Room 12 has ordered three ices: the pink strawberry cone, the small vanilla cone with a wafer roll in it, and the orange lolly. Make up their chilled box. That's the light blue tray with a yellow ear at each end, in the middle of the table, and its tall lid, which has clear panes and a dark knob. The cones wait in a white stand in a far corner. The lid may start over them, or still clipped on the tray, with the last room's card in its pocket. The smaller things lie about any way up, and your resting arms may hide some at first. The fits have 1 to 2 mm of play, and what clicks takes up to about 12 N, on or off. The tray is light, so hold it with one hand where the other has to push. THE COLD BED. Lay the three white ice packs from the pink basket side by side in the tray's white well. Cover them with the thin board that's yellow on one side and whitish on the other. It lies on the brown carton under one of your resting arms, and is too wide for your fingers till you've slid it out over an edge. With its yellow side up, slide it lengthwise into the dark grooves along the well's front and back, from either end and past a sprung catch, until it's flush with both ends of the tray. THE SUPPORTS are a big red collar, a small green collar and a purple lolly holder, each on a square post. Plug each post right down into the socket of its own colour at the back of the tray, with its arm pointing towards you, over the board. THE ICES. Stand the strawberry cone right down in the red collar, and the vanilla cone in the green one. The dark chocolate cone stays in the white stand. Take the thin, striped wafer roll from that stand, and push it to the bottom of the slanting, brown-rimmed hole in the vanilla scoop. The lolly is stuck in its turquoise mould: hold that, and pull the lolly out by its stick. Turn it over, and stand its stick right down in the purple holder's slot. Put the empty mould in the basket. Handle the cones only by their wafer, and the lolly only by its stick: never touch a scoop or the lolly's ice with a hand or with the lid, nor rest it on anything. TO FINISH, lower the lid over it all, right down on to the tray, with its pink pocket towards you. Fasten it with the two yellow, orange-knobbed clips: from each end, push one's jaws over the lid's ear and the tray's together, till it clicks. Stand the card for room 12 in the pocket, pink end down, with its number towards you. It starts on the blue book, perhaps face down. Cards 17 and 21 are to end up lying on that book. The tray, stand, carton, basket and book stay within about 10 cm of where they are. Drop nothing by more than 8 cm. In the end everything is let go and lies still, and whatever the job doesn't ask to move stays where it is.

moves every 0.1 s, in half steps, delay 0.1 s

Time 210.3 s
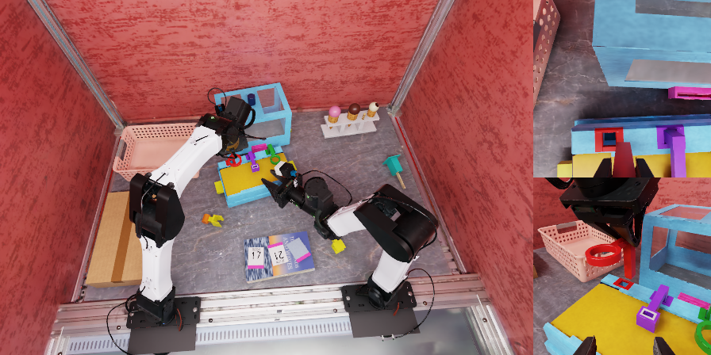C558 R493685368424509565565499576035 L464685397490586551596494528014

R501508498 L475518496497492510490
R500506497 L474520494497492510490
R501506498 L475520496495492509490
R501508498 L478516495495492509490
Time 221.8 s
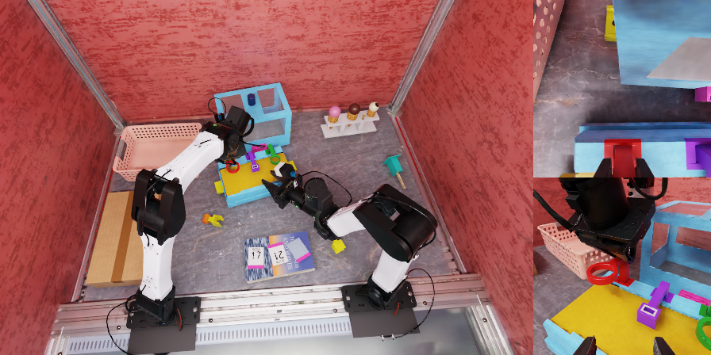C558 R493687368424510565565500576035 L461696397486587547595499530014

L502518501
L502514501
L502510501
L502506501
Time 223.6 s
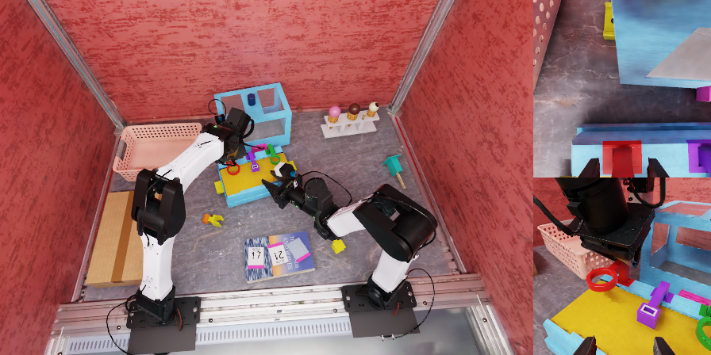C558 R493687368424510565565500576035 L461697397487587547595498530029

hold
R516502515500506500500 L500478500
R531504532497514500500 L500460497
R558510559494526498505 L498452496
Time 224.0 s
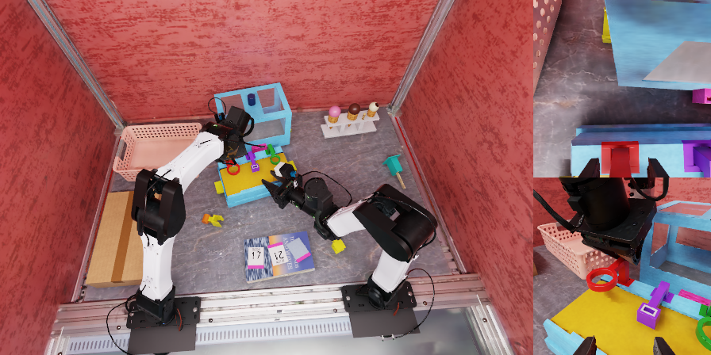C558 R493687368425510565565500576035 L461693398487586549595497530029

R582514583491538498505 L496458492
R600520606487548497508 L494482485492500504500
R606520618487552497506 L492500484492500504500
R608522622484554498507 L494512485492500504500
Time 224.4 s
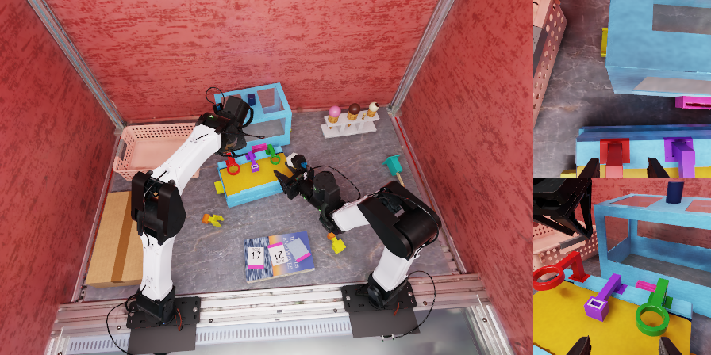C558 R505688380437513577577500563043 L462686399488586550595496530029

R610530621483554496505 L494514488492500504500
R614536620481556495507 L496514489493500502500
R617538619481558495505 L496512492495500503500
R620538619480558497507 L497510495
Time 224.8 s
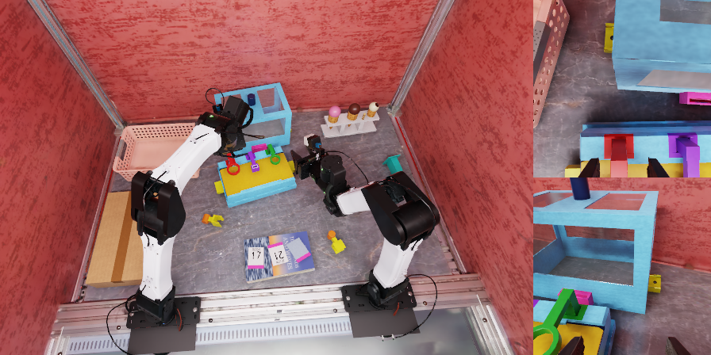C558 R522689399460518590592502540052 L461687398487586549595497530029

R623538616480558497505 L498510496
R621538612481558498500 L500510497
R617540604481556498500 L498508499
R602540587481548498500 L498508499
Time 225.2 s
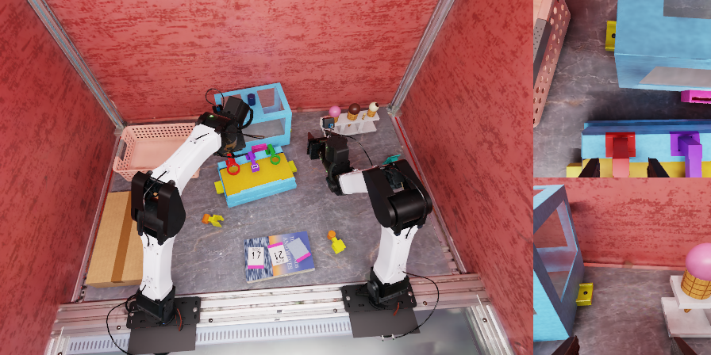C558 R542692420490525596599502510057 L461687398487587548595498530029

R591538572484542498500 L498508499
R570532551486534499500 L498508499
R552530537488526498500 L498508499
R535526520490518500500 L498506499
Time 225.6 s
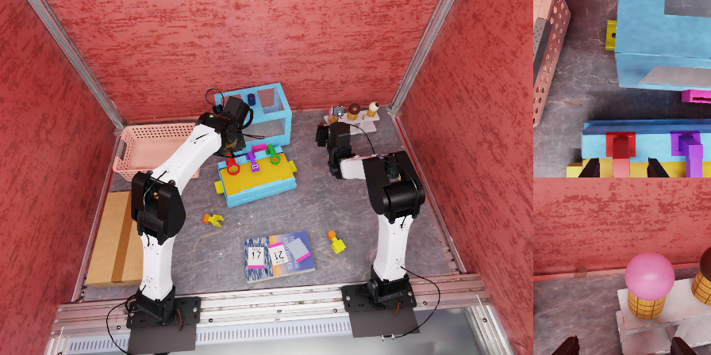C558 R551694429505529596600501495057 L461687397487587548595498530029

R523522513493512499500
R519518508494510501500
R517514508497508500500
R515512510497508500500
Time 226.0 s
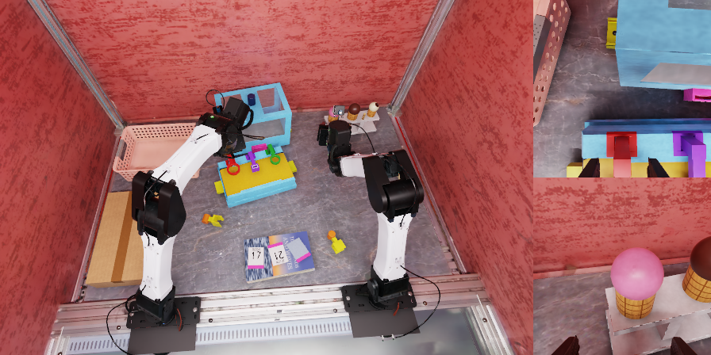C558 R553696430508532594600500491057 L461688397487587547595498530029

R513510510499506502500
R512510507499506502500
R507506503
R503502502
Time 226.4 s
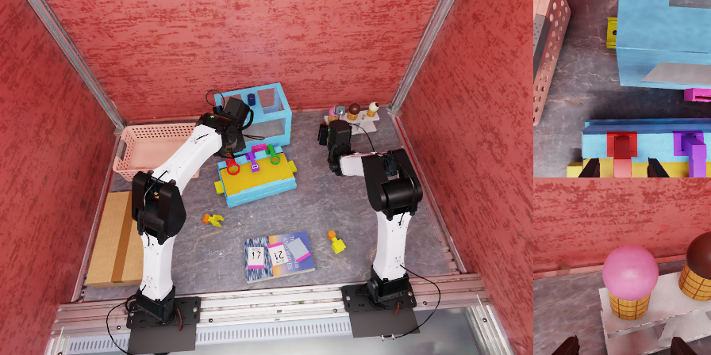C558 R555698431511533594599500488057 L461688397486587547595499530029

hold
hold
hold
hold
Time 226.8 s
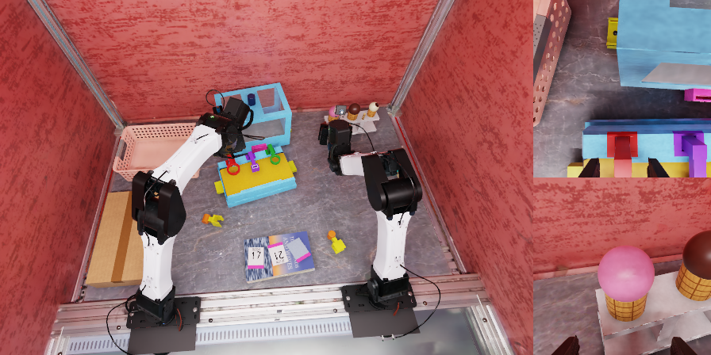C558 R555697431512532594599500488057 L461688397486587547595499530029

R500506516
R503512531503498500500
R506516543
R509518540
R504508534
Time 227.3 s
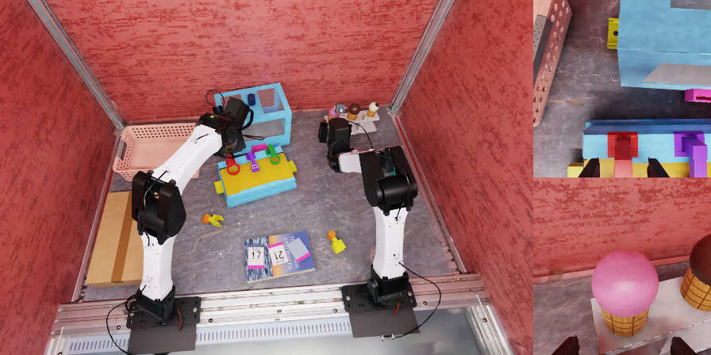C558 R556700436513532594599501487057 L461688397486587547595499530029

R497502526
R495502522501494498500
R495506519500494497500
R496508515498494499500
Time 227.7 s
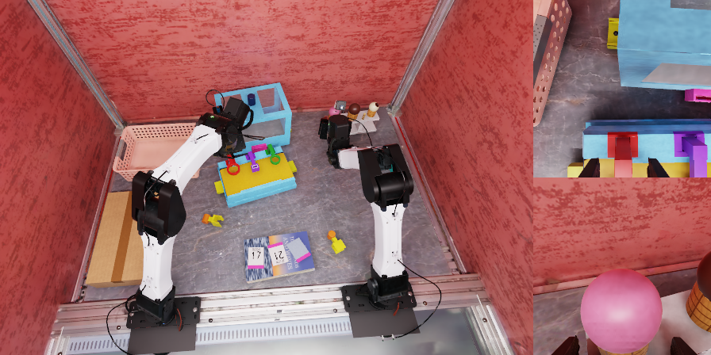C558 R557700440513530594599502486057 L461688397486587547595499530029

R497510513497494498500
R498508516497494498500
R498508516
R497508510
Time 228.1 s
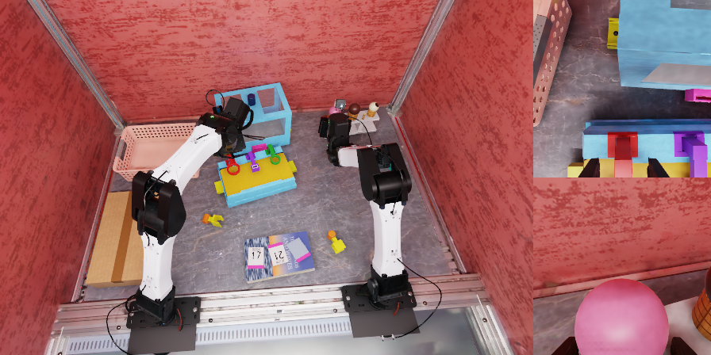C558 R557701444512530595599502487057 L461688397486587547595499530029

R496508505498496496500
R496506502498496496500
R494504501
R494502501
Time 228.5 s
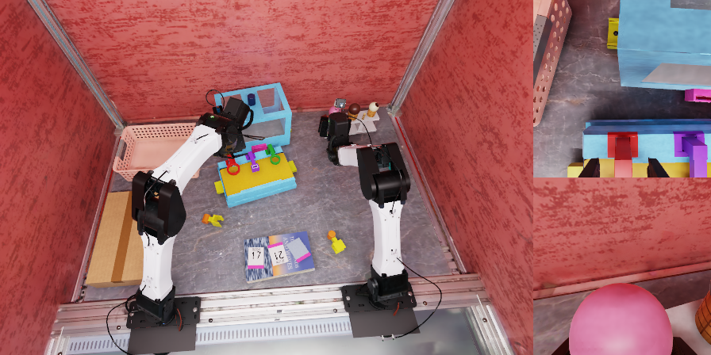C558 R557702444512531594599502487057 L461688397486587547595499530029

R496502502
R496502502
R496502499
R496502499
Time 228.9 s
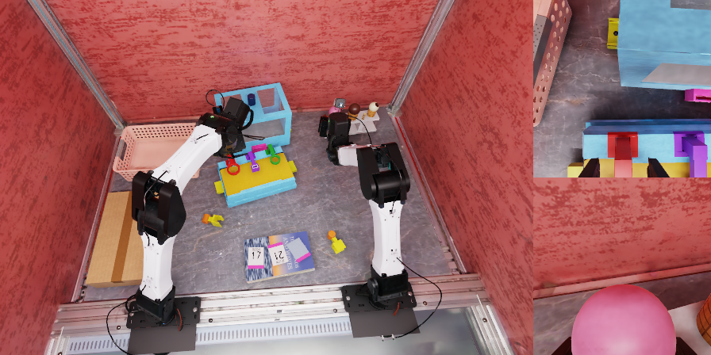C558 R557702444512531594599501487057 L461688397486587547595499530029

hold
hold
hold
R501502498499500502495
R501502498499500502495
